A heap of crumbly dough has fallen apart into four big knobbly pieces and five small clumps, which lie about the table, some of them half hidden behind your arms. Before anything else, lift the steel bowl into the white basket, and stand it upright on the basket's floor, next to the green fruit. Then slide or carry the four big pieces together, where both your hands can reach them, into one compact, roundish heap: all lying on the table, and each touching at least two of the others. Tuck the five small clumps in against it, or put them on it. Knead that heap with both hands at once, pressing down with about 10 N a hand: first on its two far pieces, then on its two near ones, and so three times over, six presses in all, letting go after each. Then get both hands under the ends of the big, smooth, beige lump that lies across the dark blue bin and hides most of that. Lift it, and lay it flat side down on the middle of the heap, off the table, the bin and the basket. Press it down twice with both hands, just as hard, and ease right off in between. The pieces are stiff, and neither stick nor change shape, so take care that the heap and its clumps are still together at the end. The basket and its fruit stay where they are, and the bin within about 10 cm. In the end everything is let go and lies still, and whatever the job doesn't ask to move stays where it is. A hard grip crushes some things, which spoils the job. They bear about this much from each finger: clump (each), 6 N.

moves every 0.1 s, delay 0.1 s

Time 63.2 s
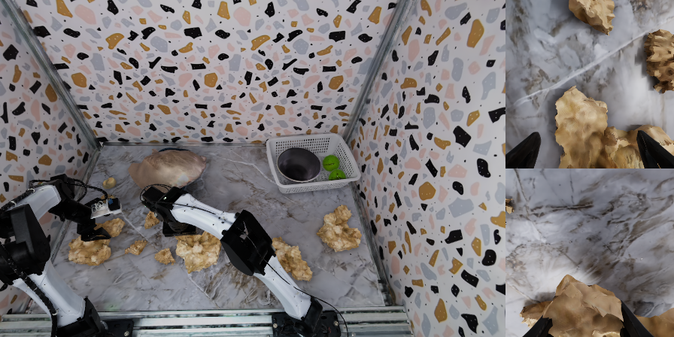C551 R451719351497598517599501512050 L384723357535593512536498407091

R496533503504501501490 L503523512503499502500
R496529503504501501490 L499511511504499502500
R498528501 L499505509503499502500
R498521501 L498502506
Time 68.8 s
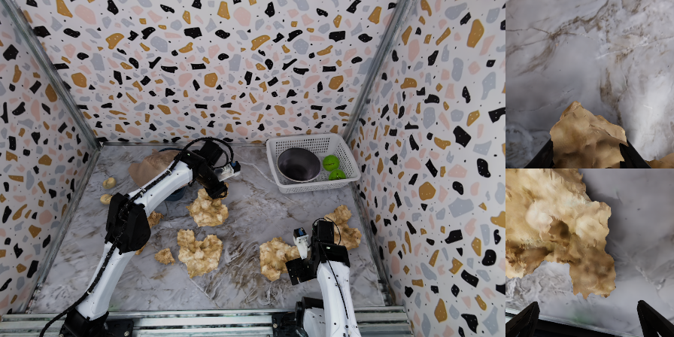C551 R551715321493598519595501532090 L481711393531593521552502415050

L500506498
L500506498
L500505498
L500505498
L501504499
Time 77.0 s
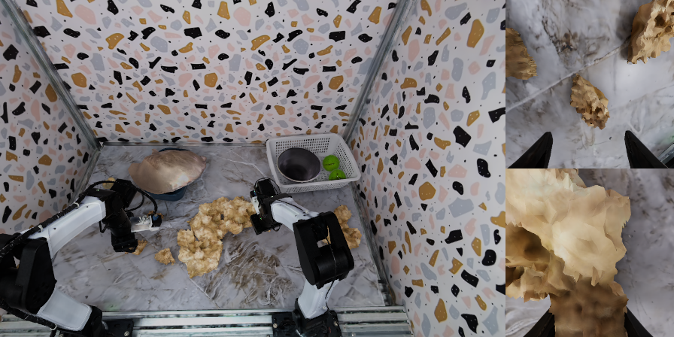C551 R519726364488597522590501543049 L410715342497600500537501407068

R493514497494500499490
R493513497495500499490
R493513496496500500490
R493513496496500500532
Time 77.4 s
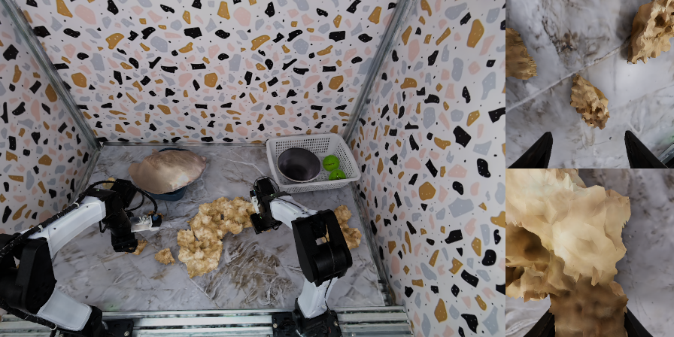C551 R519727364489597520590501543049 L410715342497600500537501407068

R493512496496500500532
R494511496496500500527
R504511491494501498500
R511510488494502496500
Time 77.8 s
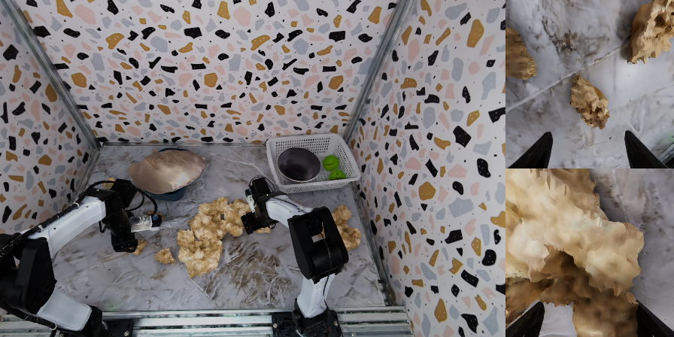C551 R514728366486597522589503545080 L410715342497600500537501407068

R511508488494501496500
R513496487495501496500
R516484487496502496500
R521469490498503496500
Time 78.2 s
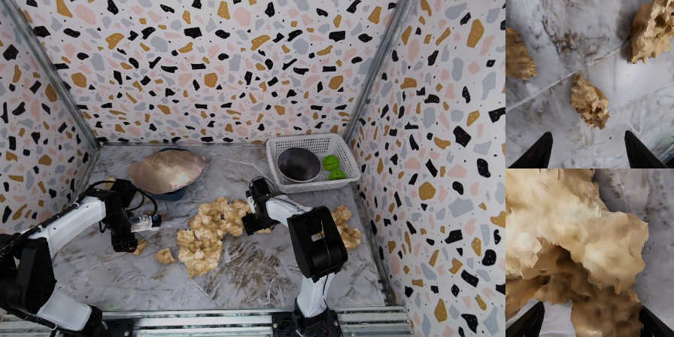C551 R516729363488598516590504544080 L410715342497600500537501407068

R524454496503505497500
R542453507506516497500
R560461512507526497500
R580473514506537496510
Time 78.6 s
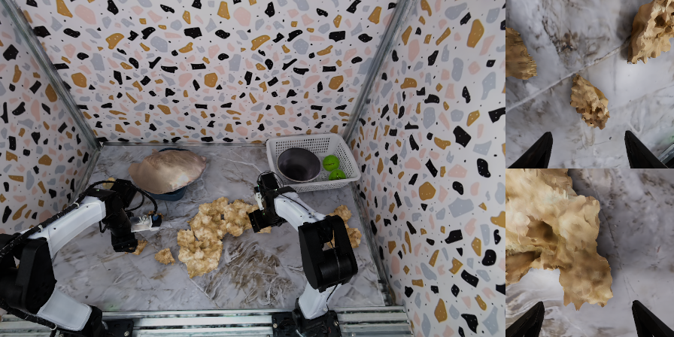C551 R526717364491597520595503531080 L410715342497600500537501407068

R588477515507543495510
R590481517508546495506
R589482519510547495500
R590487522511547495500
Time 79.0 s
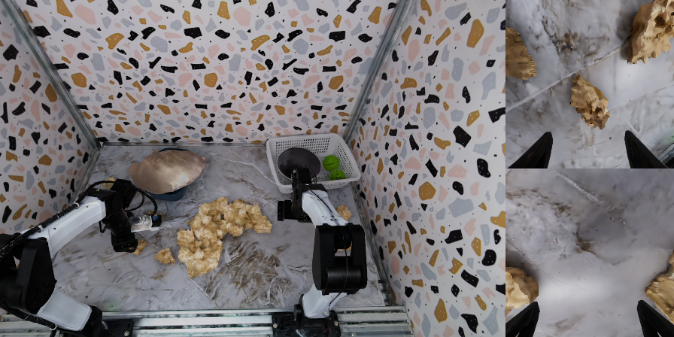C551 R554714368505597524599499483090 L410715342497600500537501407068

R591494524511548495500
R588502525510546495500
R584505524509544494500
R567501521509535494500
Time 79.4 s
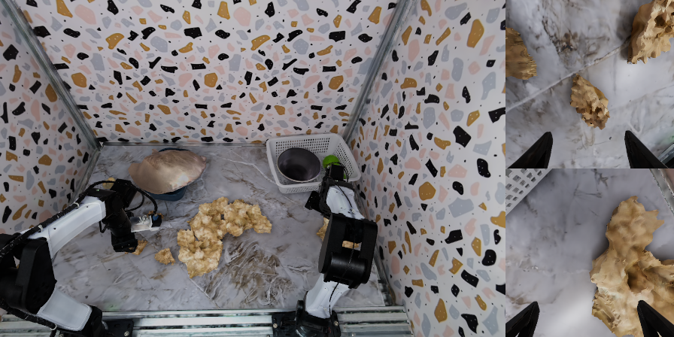C551 R580716374519595523579499438090 L410715342497600500537501407068

R552497518508527494500
R532493512507517494500
R518492509505509495500
R510492506504505495500
